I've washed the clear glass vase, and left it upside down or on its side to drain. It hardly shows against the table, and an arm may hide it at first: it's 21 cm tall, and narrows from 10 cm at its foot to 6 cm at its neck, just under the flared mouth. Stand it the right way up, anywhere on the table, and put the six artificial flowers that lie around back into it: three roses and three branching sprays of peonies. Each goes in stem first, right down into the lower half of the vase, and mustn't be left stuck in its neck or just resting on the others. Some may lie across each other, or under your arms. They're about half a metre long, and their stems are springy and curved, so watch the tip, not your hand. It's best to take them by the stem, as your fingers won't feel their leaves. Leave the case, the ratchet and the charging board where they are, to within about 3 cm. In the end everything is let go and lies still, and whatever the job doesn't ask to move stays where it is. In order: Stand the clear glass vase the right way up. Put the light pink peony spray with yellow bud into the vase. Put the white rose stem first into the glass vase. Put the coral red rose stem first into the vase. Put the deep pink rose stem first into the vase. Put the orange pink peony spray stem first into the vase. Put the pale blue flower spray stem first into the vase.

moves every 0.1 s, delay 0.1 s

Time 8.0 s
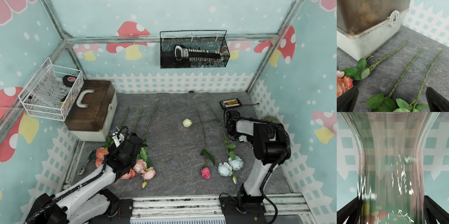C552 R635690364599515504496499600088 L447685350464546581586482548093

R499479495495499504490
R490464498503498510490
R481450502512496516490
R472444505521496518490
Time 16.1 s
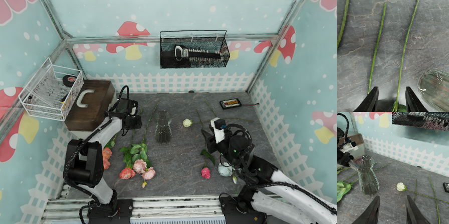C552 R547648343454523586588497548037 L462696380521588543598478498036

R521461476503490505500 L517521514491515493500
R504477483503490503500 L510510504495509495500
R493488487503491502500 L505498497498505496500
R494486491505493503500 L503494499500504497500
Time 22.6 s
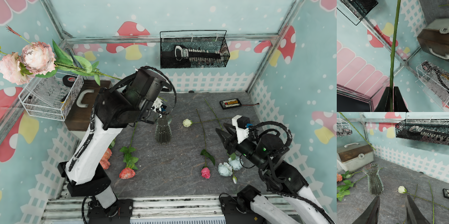C552 R555635336445518581583500556037 L473599358474535590438566457003

L505498497499505517497
L501497498500501510497
L497494498502499505497
L496493498503498503497
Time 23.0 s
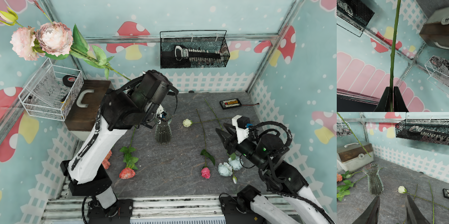C552 R555635336445518581583500556037 L477600357476535591425553460003

L496495498502498503497
L496496498502498502497
L497496499502498502497
L497497499
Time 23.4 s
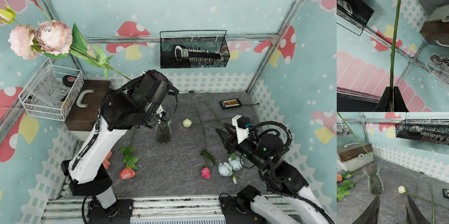C552 R555635336445518581583500556037 L476599357474533591425552460003

L498498499
hold
hold
hold
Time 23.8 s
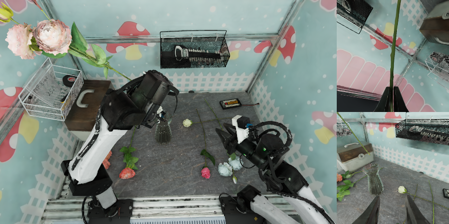C552 R555635336445518581583500556037 L476599357473532591424551459003

hold
L509512503496503503497
L518524506492505506497
L524535511489505509497
L527541515488504509497
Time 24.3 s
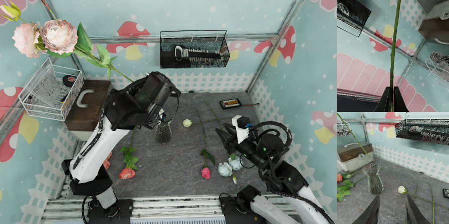C552 R555635336445518581583500556037 L477601358473534590422547459003

L528546519487503510497
L526549521487502510497
L523549521487501509497
L522549521488501507497
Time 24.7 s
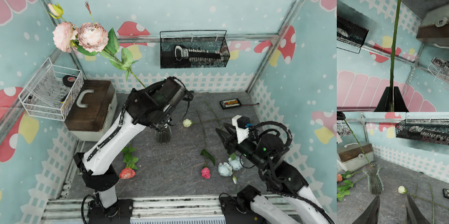C552 R555635336445518581583500556037 L485614363470541586417533456003

L520551522487500507497
L520555522487500507497
L519560520486499508497
L518564518485499508497
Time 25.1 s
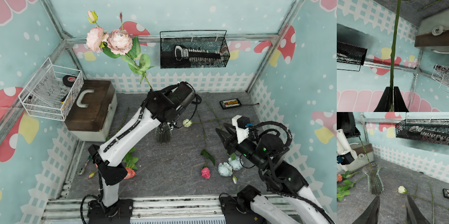C552 R555635336445518581583500556037 L491628369466547582414520453003

L514566515484499509497
L511568513483499509497
L506563509484499509497
L504558506485498508497
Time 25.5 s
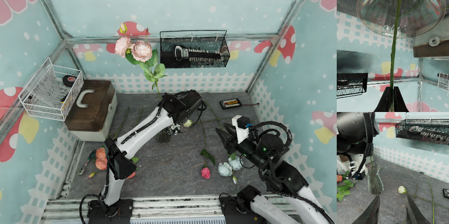C552 R555635336445518581583500556037 L496647373460554574413503451003

L501540503490498505497
L498524502493498502497
L496513500495498501497
L496509500496498500497
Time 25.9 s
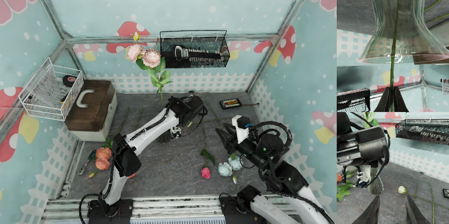C552 R555635336445518581583500556037 L498657374457557570413494451003

L496509501497498500497
L496509501497498500497
L496508501497499500497
L497507500497499501497
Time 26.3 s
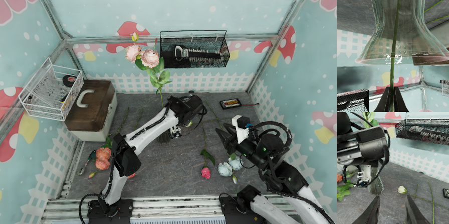C552 R555635336445518581583500556037 L498657375457558569413495450003

L499505499
L500504498
hold
L500497499
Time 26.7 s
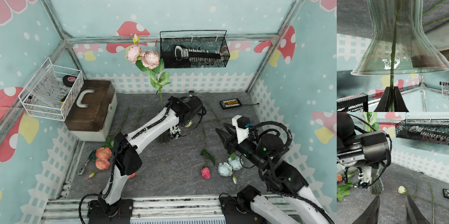C552 R555635336445518581583500556037 L497660375456560567414493450003

L500496499
L500496499
L500496500
L500496500
L500496500
L500496500
L500496500
L500496500501500499540
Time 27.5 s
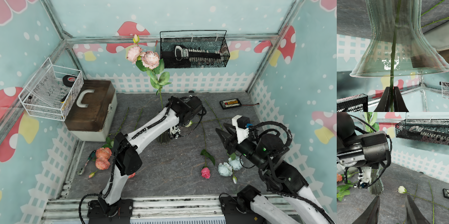C552 R555635336445518581583500556037 L497660375456560567414492450003

L500497500501500499540
L507493486503502501527
L514489473506504503500
L518488461506501492500
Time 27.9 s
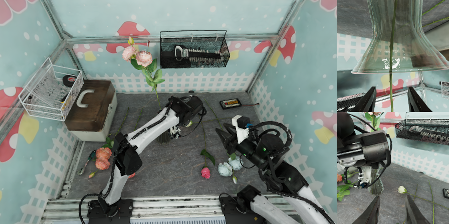C552 R555635336445518581583500556037 L498659374456559568414493450042

L519489456504497482500
L505489466502491472500
L495493475500488467500
L488495480499486464500
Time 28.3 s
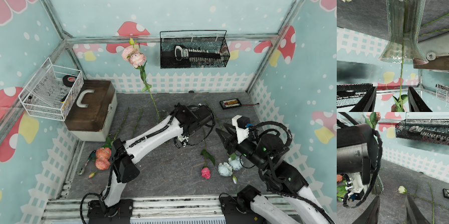C552 R555635336445518581583500556037 L505654362466561571414510451042

L490496483498486462500
L494497486498485461500
L497498487498486460500
L498500487498486460500
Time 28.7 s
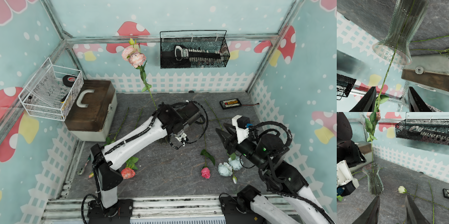C552 R555635336445518581583500556037 L499651356479570568429537440042

L499498487498486460500
R497509506497496492500 L500495489498486459500
R494518513495492484500 L501494490499486458500
R492530523492487475500 L500495490498486458500
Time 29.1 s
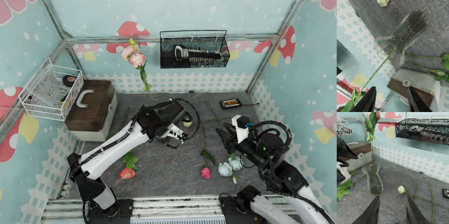C552 R555635337445520581583498556037 L494649351496575566455557431042

R490540527489482469500 L501493490499487458500
R494544530487479467500 L502491491499487458500
R498543530488477468500 L503490492499488458500
R504542530488476469500 L503489493499488458496
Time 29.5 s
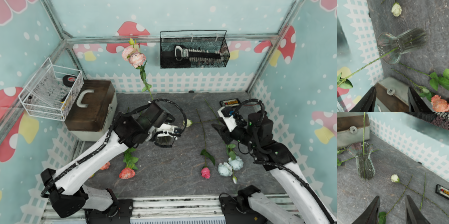C552 R555646350447546572574483565037 L489646346513573567489568427042

R507544529488475470500 L502488493499488457500
R510542529487475471500 L502487493499488457500
R512544529486474472500 L502486493499488457500
R515547529485474472500 L502485494500489457500
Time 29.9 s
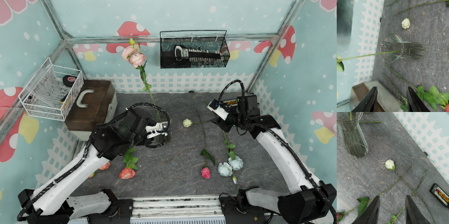C552 R558658365454570555553472580037 L485644342529566570524566428039

R517549528484474473500 L501484495500489457500
R521550527484474473500 L500484495500489457500
R524551526483474472500 L499482495500490457500
R527553524483474472500 L498481495500491457500
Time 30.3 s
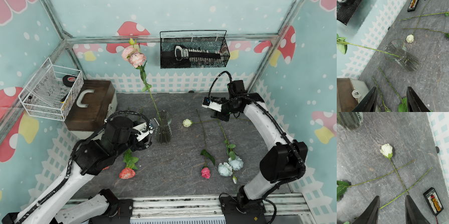C552 R562671380464586537526472592037 L480642338540553575556551434039

R529554523482474472500 L496481496501491457500
R530557522482474472500 L496481496501491457500
R531559523482475472500 L494481496501492457500
R525560516483480477500 L494483497502493463500
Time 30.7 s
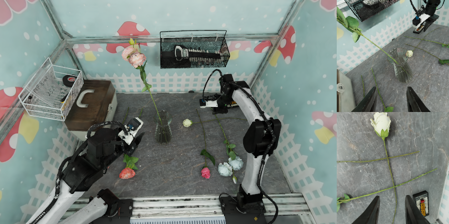C552 R569685396483596523497477597037 L475639334547535581579525444039

R519560510485484483500 L494487498502494469500
R513543496486490489500 L500490500503498479500
R508525489489494494500 L503491502503500487500
R505511486492497496500 L506491503503502492500
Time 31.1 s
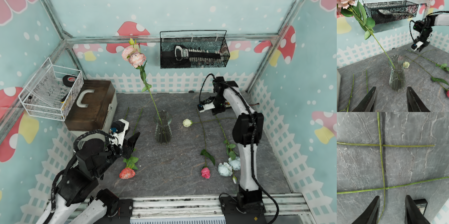C552 R573701405496599514481485597037 L471637332547523585587504451039

R504506485492498498500 L507493503503502494500
R503506485492498499500 L507494503503502495500
R502506485492498499500 L506494503503502496500
R502508486493499499500 L506495502503502497500
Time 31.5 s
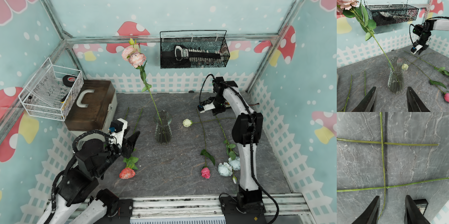C552 R574701404498599513479487597037 L472636333548520585587501451039

R502508489494500499500 L505495502503502498500
R501507493496500500500 L503497501
R501507495497500500500 L501499501
R501506497
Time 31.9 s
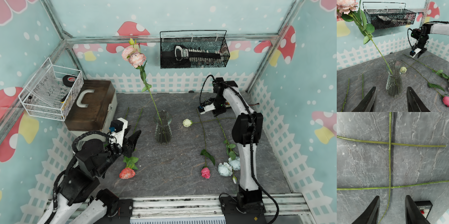C552 R574701402498600509478491597037 L473635333550517585586500450039

R500506498
R500504499 L499502501
R499502500 L499502500
hold
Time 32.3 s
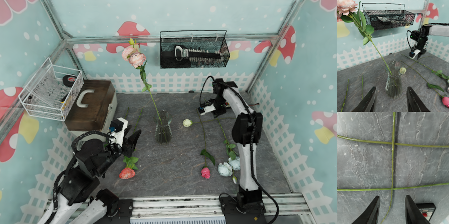C552 R574703401498600507478493597037 L473635333550516585586500449039

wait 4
R500515504502500500500
R500530506
R501536506
R501530511505500500500
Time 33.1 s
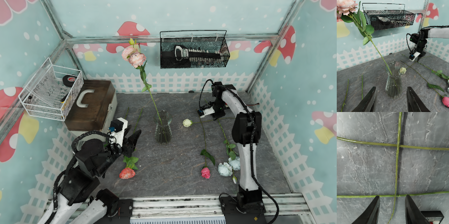C552 R575710399499600504478496597037 L473635333550516585586500449039

R500523512506500500495
R501520510505500500495
R501515508504500500495
R501513507
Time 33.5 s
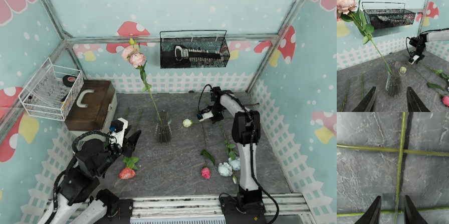C552 R575718400499600506478494597032 L473635333550517585586500449039

R501509506502500500489
R501507505501500500490
R501506505501500500486
R500506505501500500490
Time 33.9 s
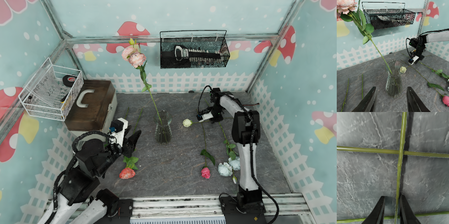C552 R575720400499600507478493597019 L473635333550517585586500449039

R500506506502500500492
R500506506
R500506506502500500489
R500506505501500500490
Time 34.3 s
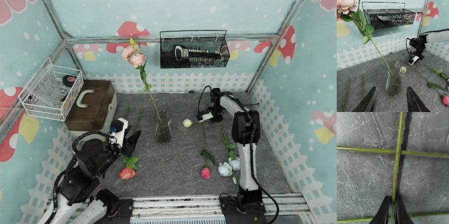C552 R575720400499600506478494597007 L473635333550517585586500449039

R500506504
R500506503
R500491500499500500500
R500475496498500500497
R492448496503503505497
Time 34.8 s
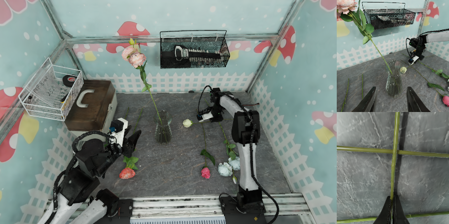C552 R575720401499600507478493597003 L473635333550517585586500449039

R485422494507506510497
R474401491513509516497
R467380490520511521497
R461373485524512524497
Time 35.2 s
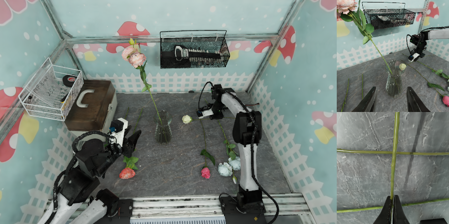C552 R572709401492599511484488598003 L473635333550517585586500449039

R456381478524512525497
R452394475522511526497
R451402475522511526498
R452403475523511527498
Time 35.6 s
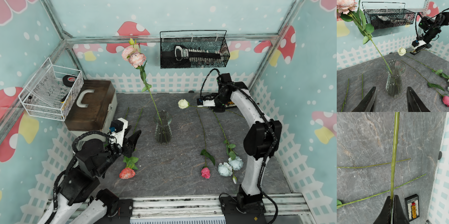C552 R561678395475591533499465594003 L473635333550517585586500449039

R454399473525511527498
R454395472526510528498
R456393471527510529498
R458393469528510531498
